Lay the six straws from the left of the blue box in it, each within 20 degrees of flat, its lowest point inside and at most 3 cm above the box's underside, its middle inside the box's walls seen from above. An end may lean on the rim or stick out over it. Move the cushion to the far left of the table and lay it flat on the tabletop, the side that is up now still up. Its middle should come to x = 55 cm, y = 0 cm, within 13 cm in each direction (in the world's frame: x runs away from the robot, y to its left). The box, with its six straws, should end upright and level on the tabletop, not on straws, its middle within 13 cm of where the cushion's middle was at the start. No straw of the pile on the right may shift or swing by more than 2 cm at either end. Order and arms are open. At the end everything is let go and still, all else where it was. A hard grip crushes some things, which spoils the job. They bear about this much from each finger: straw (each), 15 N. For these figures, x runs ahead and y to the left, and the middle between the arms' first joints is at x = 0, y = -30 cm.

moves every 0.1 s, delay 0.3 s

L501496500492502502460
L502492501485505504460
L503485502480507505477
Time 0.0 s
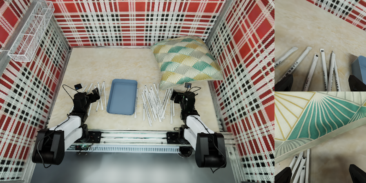C561 R577718368506547588599509488087 L426717370503541591592464513087

L503486501476509506500
L503497494471509507500
L503504490468510508500
L503504488468510508500
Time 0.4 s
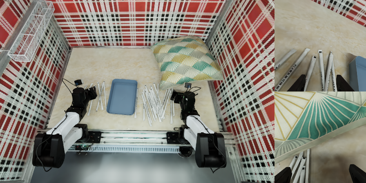C561 R577718368506547588599509488087 L426710374505552585594468513047

L502500488469510508500
L502497488470510508500
L502496488470510507500
L503495487470511507500
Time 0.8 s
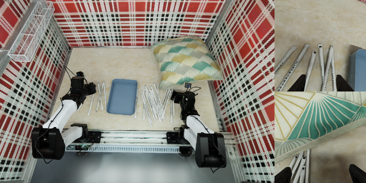C561 R577718368506547588599509488087 L427708374507574567597479513047

L502494486470511507500
L503493484470511507500
L503492483470511507500
L502492482469511507500
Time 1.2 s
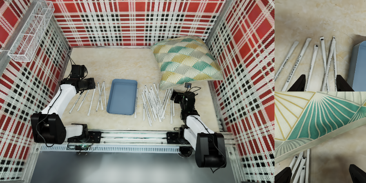C561 R577718368506547588599509488087 L428704376506589545599489510047

L501491482469510508500
L499495481476508506500
L497498480484505505500
L495500480489503504500
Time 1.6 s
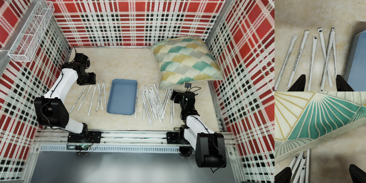C561 R577718368506547588599509488087 L430701377504598521600495503047

L496499485493502503500
L497498491495502502500
L498498494497502502500
L498498496498502502500
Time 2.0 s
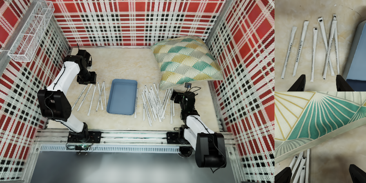C561 R577718368506547588599509488087 L430701374502599510600498500047

L499499498
hold
hold
hold
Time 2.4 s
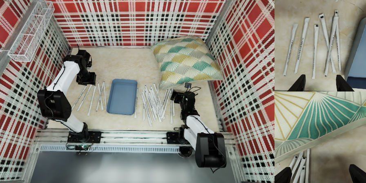C561 R577718368506547588599509488087 L429700373500600508600500498047

hold
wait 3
L493513497499502500536
L486526493497505500536
L483536489496507500520
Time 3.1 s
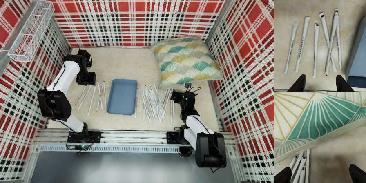C561 R577718368506547588599509488087 L429700372500600508600500498047

L480539488496508500500
L482535492498509499500
L485530495500509499500
L487526497500507499500
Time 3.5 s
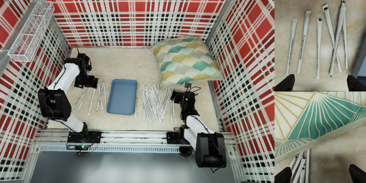C561 R577718368506547588599509488087 L425709369499600502600501493082

L492518498500505499500
L493516498500504499500
L494515496500504499500
L494516494499503499500
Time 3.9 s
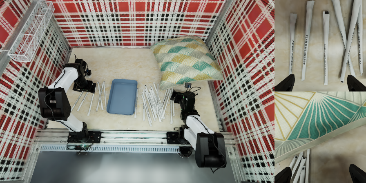C561 R577718368506547588599509488087 L421716368499600501599501486082

L494515494498502499500
L495514495499502499500
L495514494
L495514493498502499500
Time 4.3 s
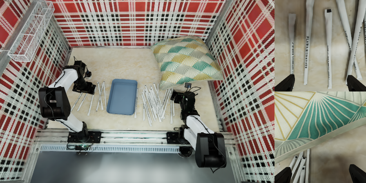C561 R577718368506547588599509488087 L419719367499600501598501482082

L495513494
L496510495
L497508495
L498506495
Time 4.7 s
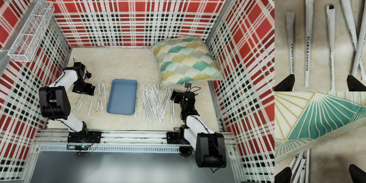C561 R577718368506547588599509488087 L418722367499600500598501480082

L499506495
L499506494
L499506494
L499505495
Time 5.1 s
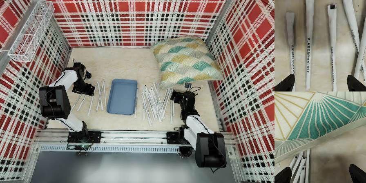C561 R577718368506547588599509488087 L417722367499600501598501479082

L500502497
hold
hold
hold
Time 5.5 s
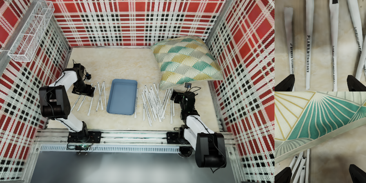C561 R577718368506547588599509488087 L417724366499600499598501480082

hold
L500503500
L500506500
L501506500
L501507501
L501508502
L501508501
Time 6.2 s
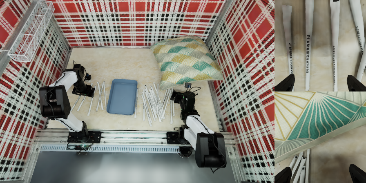C561 R577718368506547588599509488087 L417725365499600499598501480082

L501509501
L501509501
L501508502
L501508502
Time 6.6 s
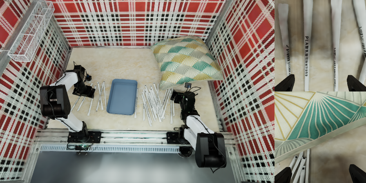C561 R577718368506547588599509488087 L417727365499600499598501480082

L501508502
L501508502
L501508501
L501509502
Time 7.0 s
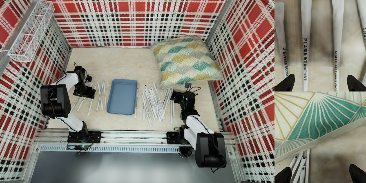C561 R577718368506547588599509488087 L417730365499600499598501480082

L501508501
L501508501
L501509501
L501508502
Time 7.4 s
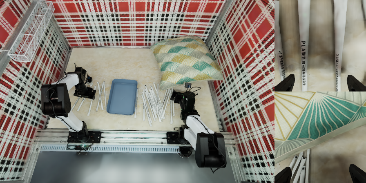C561 R577718368506547588599509488087 L417732365499600499598501480082

L501509502
L501509502
L500500500
hold
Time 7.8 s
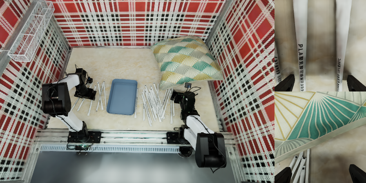C561 R577718368506547588599509488087 L417734365499600499598500480082

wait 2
L501502502
L501503504
L501503503501500500460
L501503502500500500460
L501503501500500500460
L501503500500500500468
L501503499499500500476
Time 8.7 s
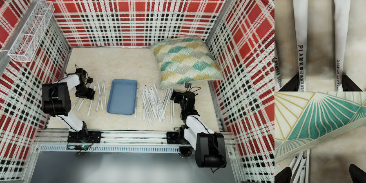C561 R577718368506547588599509488087 L417734366500600500598500480044

L501503499499500500492
L501503498
L500503498
L500503498
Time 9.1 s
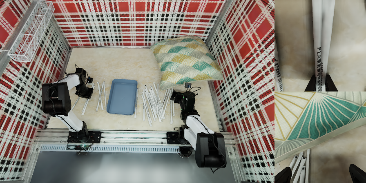C561 R577718368506547588599509488087 L417734366500600501598500480013

L500485498
L501467498
L501455499
L500448502
L500459500
L501473496
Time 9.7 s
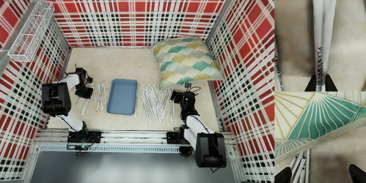C561 R577718368506547588599509488087 L417731366500600498598499480013

L501485494
L501487497
L500487500
L500487502
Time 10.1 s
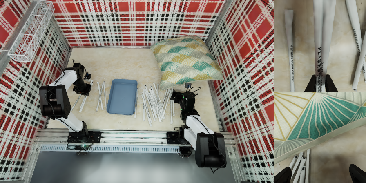C561 R577718368506547588599509488087 L417723366500600498598499480013

L500488503503500501500
L500490504503500501500
L500495502
hold
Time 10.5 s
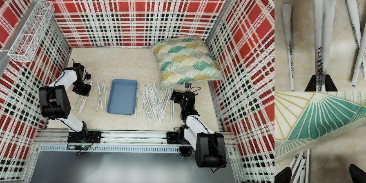C561 R577718368506547588599509488087 L417721365500600498598500480013

hold
hold
hold
L515499501
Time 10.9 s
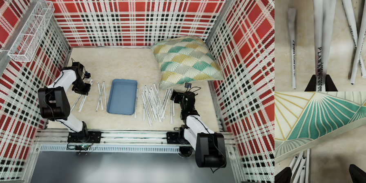C561 R577718368506547588599509488087 L417720366500600499598500480013

L530496501500499500500
L541494501500498500500
L543494501500495499500
L542495500500493499500
L542497499500492499500
L543500499499492500500
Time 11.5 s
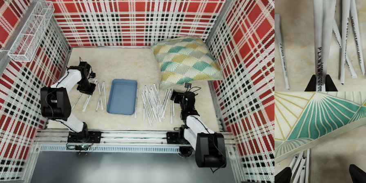C561 R577718368506547588599509488087 L428719366499600500597501476013

L543502500498492500500
L542504500498492500500
L542507499497492500500
L542508498497492500500
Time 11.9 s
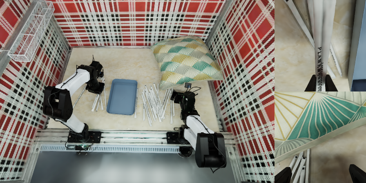C561 R577718368506547588599509488087 L443716366500600502598501479013

L542508499497493500500
L539515499497493500500
L533520499496493501500
L523521499497494501500
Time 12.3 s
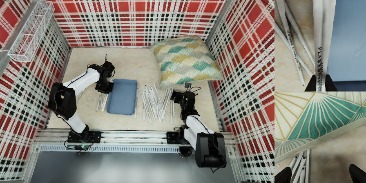C561 R577718368506547588599509488087 L458716366500600502598500481013

L514524502498495500500
L507524503499496500500
L504526502499497500500
L502528498497498501500
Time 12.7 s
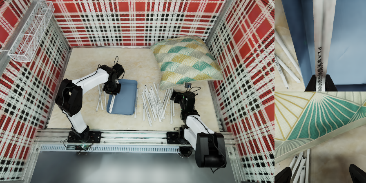C561 R577718368506547588599509488087 L466720365499600500599501484013

L501528497497498501500
L501525497497499501500
L501524496
L500523496
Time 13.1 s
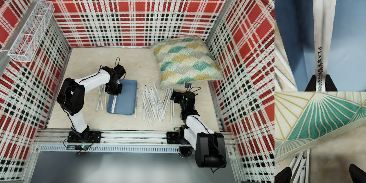C561 R577718368506547588599509488087 L467724366500600502599500487013

L500523495497499501500
L499522495497499501500
L499519494497499501500
L499516495497500501500
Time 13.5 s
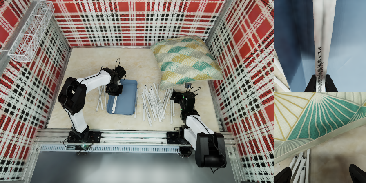C561 R577718368506547588599509488087 L468727366501600502599500487013

L499515495497500501500
L499515494496500502500
L498515494496500502511
L498513494496500501511
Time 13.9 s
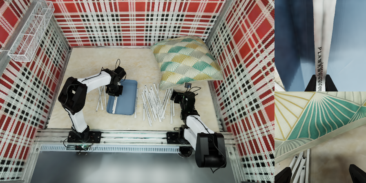C561 R577718368506547588599509488087 L468728367501600503599499487013

L499507495498500501507
L500502499
hold
hold
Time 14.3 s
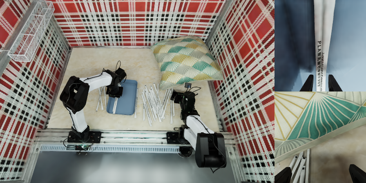C561 R577718368506547588599509488087 L467732365499600499599501487023

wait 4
L499478500
L498457500
L487450501
L477450500501502499500
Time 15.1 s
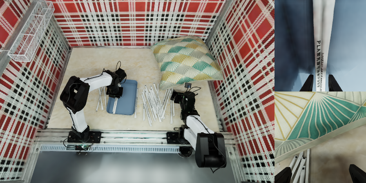C561 R577718368506547588599509488087 L467732365499600499599501487023

L462465495500504499500
L453478495500506500500
L454488495500507500500
L454493493499509500500
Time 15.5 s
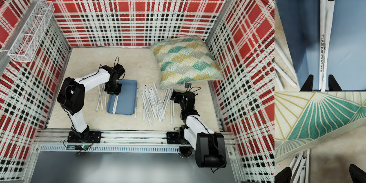C561 R577718368506547588599509488087 L463720366499600500599501488023

L455493494500510500500
L457492496501510499500
L457491496502511499500
L457492497502511499500
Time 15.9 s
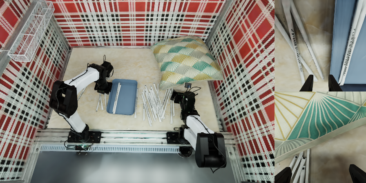C561 R577718368506547588599509488087 L448719366499600498599501486023

L458493497502511499500
L457493497502511499500
L457493497502512499500
L458493497502512500500
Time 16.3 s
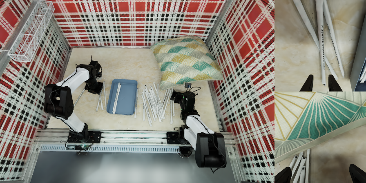C561 R577718368506547588599509488087 L433719366499600498598500482023

L459495497502512500500
L460497497502512500500
L461499497502511500500
L473499498502510500500
